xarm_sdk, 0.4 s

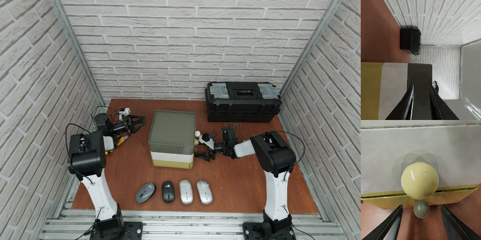R 375 -39 37, 14 91 -38, 99 -15 -1, 69. L 447 243 185, 42 -91 -1, 3 1 100, 30. Camera -122 59 880, 64 0 -77, 1 -100 1
right.set_servo_cartesian([375.2, -38.5, 36.8, -179.1, -67.6, 80.6])
right.set_gripper_position(643)
left.set_servo_cartesian([447.4, 242.6, 184.7, 90.4, 1.8, 25.0])
left.set_gripper_position(280)

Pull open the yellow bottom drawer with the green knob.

right.set_servo_cartesian([375.6, -34.3, 38.0, -176.8, -69.0, 80.0])
right.set_gripper_position(644)
left.set_servo_cartesian([447.3, 242.5, 184.8, 90.4, 1.8, 25.0])
left.set_gripper_position(277)
